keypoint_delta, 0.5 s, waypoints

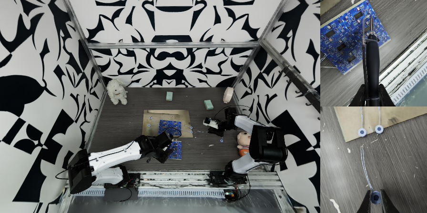R 342 849 424, -47 87 17, 32 -1 95, 16. L 23 785 236, 36 93 9, 74 -23 -63, 18. Camera 900, 0 80 60, 100 0 0

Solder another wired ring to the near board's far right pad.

R412504428490492507487493498 L500500500487504511513496489
